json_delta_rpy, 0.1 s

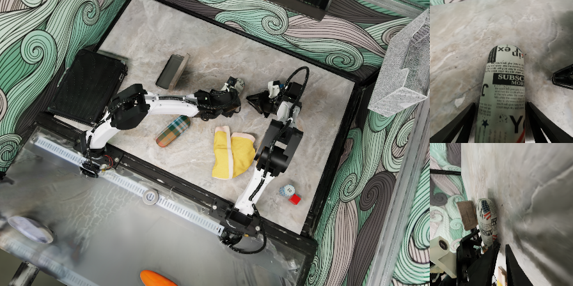R 456 -161 27, 13 84 -53, -8 -53 -85, 18. L 419 -70 15, 64 -3 -77, -10 -99 -4, 78. Camera 6 -217 1010, 22 11 -97, 43 -90 0

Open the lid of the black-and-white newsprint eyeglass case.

{"right": {"position": {"x": -0.5, "y": -0.1, "z": -0.2}}, "left": {"position": {"x": 0.2, "y": -0.1, "z": 0.4}}}
